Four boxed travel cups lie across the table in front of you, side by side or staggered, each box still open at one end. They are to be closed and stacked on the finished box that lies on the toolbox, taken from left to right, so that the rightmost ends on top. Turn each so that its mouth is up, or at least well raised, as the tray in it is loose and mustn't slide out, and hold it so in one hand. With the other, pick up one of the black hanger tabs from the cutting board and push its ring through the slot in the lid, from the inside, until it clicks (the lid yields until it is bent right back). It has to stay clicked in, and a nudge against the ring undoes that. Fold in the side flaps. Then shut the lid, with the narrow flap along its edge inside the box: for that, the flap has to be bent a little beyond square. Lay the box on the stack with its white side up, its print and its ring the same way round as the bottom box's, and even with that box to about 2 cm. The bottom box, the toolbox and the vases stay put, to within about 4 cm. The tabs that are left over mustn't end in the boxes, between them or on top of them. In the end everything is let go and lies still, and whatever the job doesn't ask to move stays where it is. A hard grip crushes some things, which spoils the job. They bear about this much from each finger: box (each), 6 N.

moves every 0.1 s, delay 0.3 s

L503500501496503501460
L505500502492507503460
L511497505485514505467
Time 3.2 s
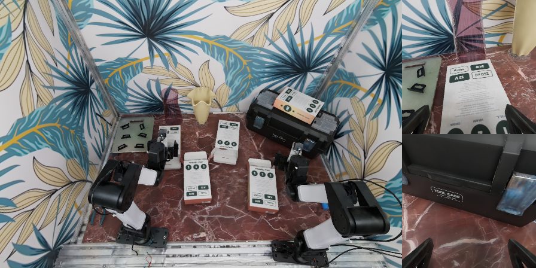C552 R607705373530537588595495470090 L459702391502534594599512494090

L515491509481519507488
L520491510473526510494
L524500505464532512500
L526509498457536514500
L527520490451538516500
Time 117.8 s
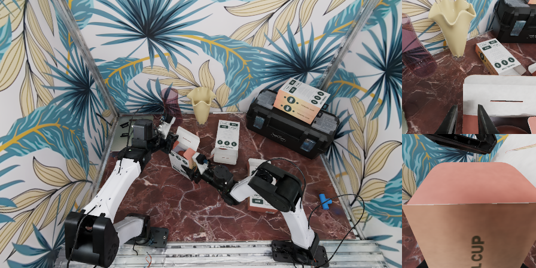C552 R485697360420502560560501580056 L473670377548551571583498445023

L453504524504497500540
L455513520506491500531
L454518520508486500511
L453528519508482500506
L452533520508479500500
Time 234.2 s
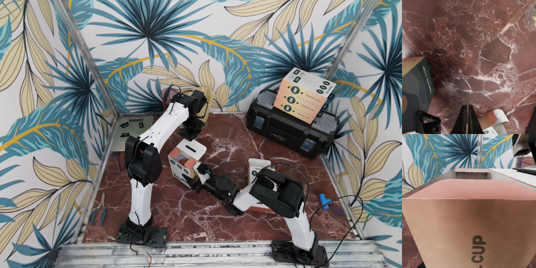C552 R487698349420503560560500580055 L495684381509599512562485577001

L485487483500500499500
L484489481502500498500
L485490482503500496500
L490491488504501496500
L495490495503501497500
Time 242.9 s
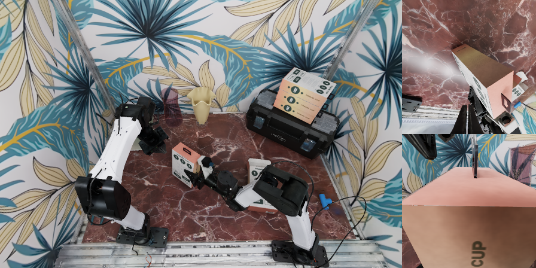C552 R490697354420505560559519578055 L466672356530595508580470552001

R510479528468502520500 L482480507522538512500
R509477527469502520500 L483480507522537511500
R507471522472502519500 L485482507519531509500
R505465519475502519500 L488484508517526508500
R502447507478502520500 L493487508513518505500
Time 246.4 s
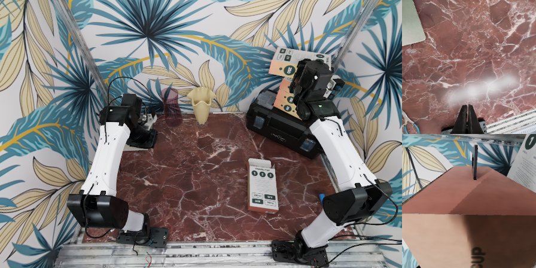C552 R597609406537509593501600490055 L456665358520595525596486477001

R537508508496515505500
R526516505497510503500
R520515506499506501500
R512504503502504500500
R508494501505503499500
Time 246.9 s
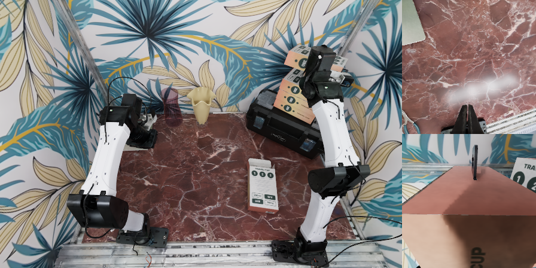C552 R614613414555520581489598483055 L456665357520595525596486478001

R504481499508502499500
R503479499508502499500
R504476497509502499500
R503476497509502499500
R503477497508502499500
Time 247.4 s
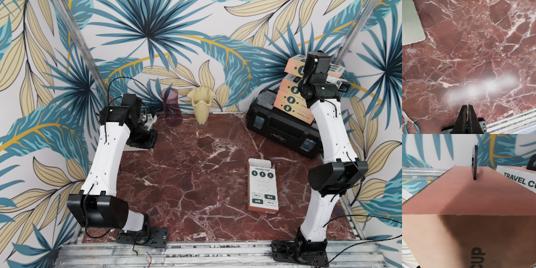C552 R617621416558526577488596476055 L456665357520595525596485478001

R503481496506501499500
R503485496504501499500
R502490497
R501493497
R501496498
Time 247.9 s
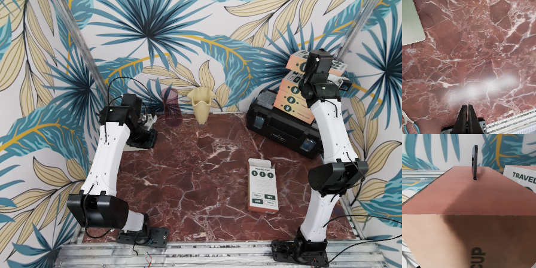C552 R618618416558522578488598482055 L456665357520595525596485478001

hold
hold
hold
hold
hold
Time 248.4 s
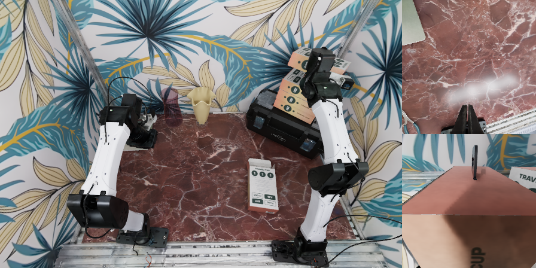C552 R618615415559520578488598484055 L456665357520595525596485478001

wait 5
R499509499497499502500
R499517499495498505500
R499523498494498506500
R499526498493498508500
R497523497495498506500
R496517496497499505500
R495514496499499504500
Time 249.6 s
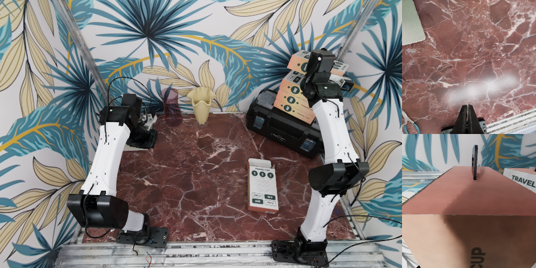C552 R619619415558524578486597480055 L456665357520595525596485478001

R494509496501499503500
R494504497502499502500
R495503499
R496503501
R497503502
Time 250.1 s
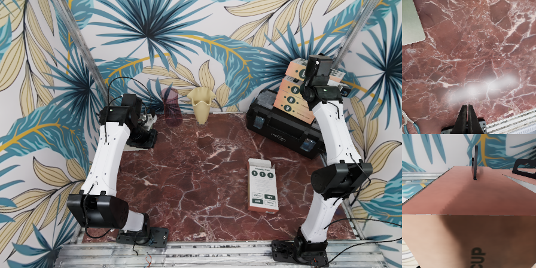C552 R618625413557530577483595475055 L456665357520595525596485478001

R497503502
R497502502
R497502501
R498502501
R498501501
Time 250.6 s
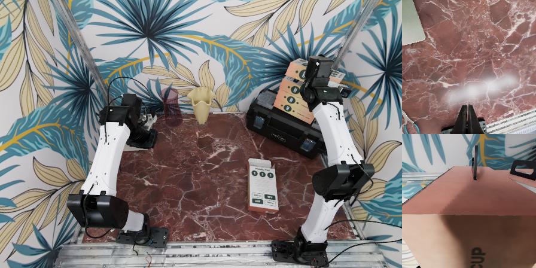C552 R618625413557530577483596476055 L456665357520595525596485478001

R498501501
R498501501
hold
hold
hold
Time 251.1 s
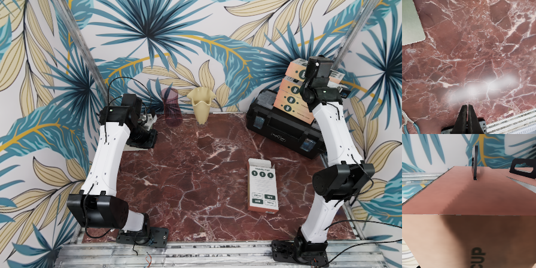C552 R618625413556529577482596477055 L456665357520595525596485478001

hold
hold
hold
R501500500500501500525
R501501500499501500525
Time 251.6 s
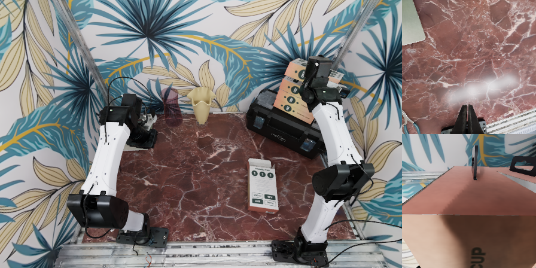C552 R618625413556530577482596477055 L456665357520595525596485478001

R501501500499501500514
hold
R501503500
R501505500
R501506500
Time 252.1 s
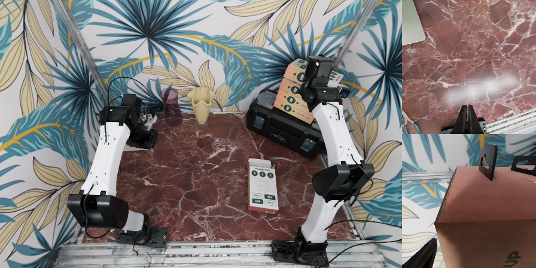C552 R618624413556529578482596478080 L456665357520595525596485478001

R501506501
R497506497497500501500
R492506492496500502500
R491510491497500502509
R492512490499500501509
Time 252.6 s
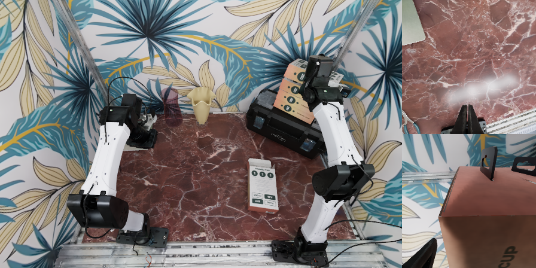C552 R618624413556529577481596477080 L456665357520595525596485478001

R496518490501500499505
R497522490
R491520485
R485518480
R478516472496501499500
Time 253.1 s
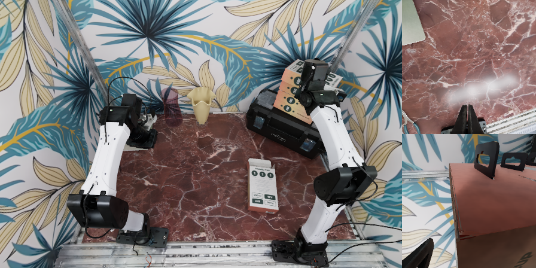C552 R614627410555530578481595478088 L456665357520595525596485478001

R472515466495500499500
R476500471499502498500
R484486476503505497500
R489479488505509495500
R489477496506511493500
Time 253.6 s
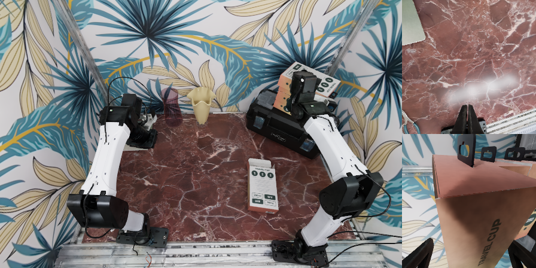C552 R605632403555530578483595476089 L456665357520595525596485478001

R497477504505509494500
R507485510502507495500
R511496509499505496500
R508502506498503496500
R507506503497502497500
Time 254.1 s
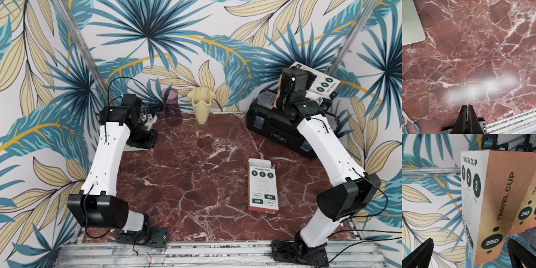C552 R598622400562520576486598486089 L456665357520595525596485478001

R506506503497501497500
R505507503497501498500
R505507503497500498500
R504507503497500498500
R502506502
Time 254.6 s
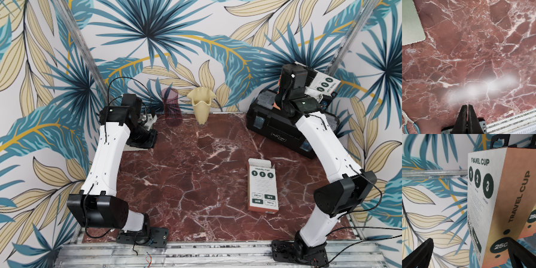C552 R599620401564518575487598487089 L456665357520595525596485478001

R500506502
R498506502
R499504502
R499502501
hold
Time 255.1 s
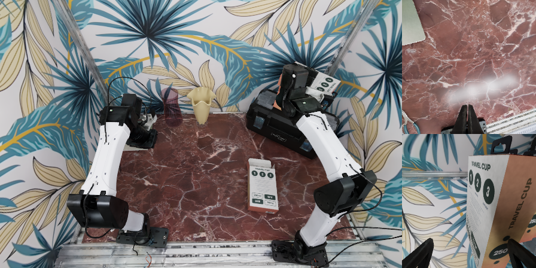C552 R601621401565518574489598485089 L456665357520595525596485478001

hold
hold
hold
hold
R505499501500500501500
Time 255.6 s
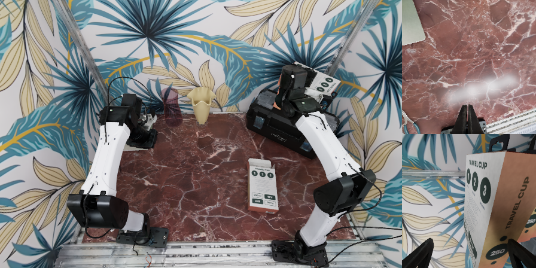C552 R600622402565519574489598484089 L456665357520595525596485478001

R510498503499500502500
R513498507
R513496510
R511497511
R510498511
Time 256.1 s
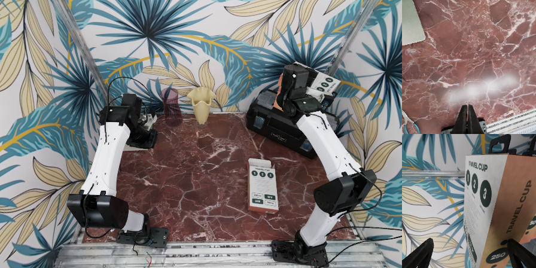C552 R602622402565520574489598484089 L456665357520595525596485478001

R510498512
R512498512
R512498513
R512499513
R512499513
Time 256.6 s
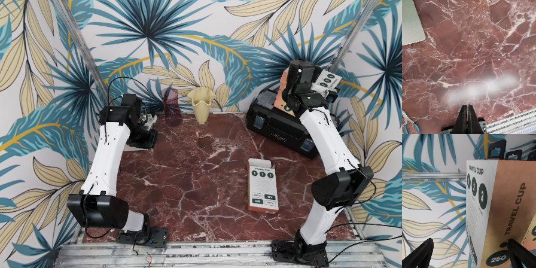C552 R607621407565520574487598485089 L456665357520595525596485478001

R512499512
R512499512
R512499512
R509500508
R505501504
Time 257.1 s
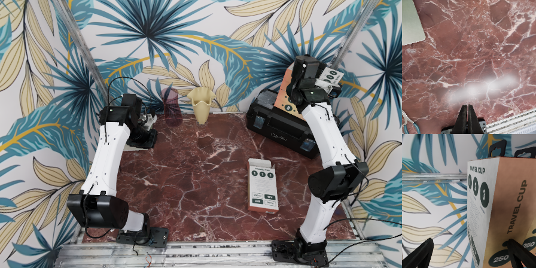C552 R611620412564520574487598485089 L456665357520595525596485478001

R497501494
R490499487
R485503480497500500500
R482502472498501501500
R480502465499502503500
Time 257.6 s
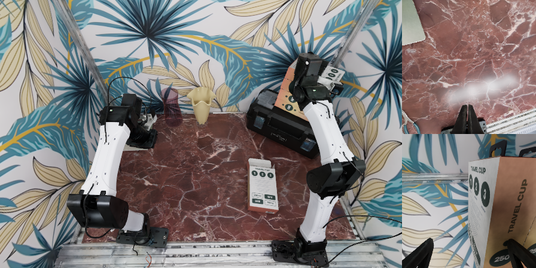C552 R613621414564521574487598484089 L456665357520595525596485478001

R481502460501503505500
R484504461501503505500
R487506465500504505500
R492500475502504504500
R497495483502504503500
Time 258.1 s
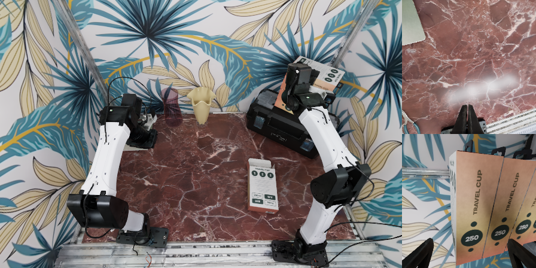C552 R606629407562528573486596476089 L456665357520595525596485478001

R501492487503503502500
R502490488503503501500
R501489489503503501500
R501487489503503501500
R501487490503502501500
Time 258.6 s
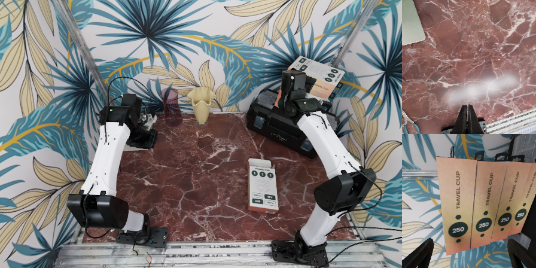C552 R603632402562531572483595474089 L456665357520595525596485478001

R500489493
R500492496
R500496499
hold
hold
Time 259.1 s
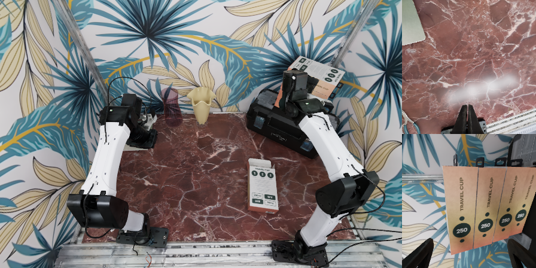C552 R603630399564530571481595477089 L456665357520595525596485478001

hold
R499501502
R499502502
R499502502
R499503502
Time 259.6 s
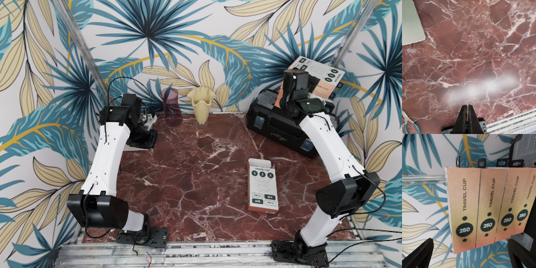C552 R603629399564529571481596478089 L456665357520595525596485478001

R499503502
R499503502
R491499492
R483495482
R473491468499499499500
R471486456499499498500
R482491456495496495500
R493502462491494491500
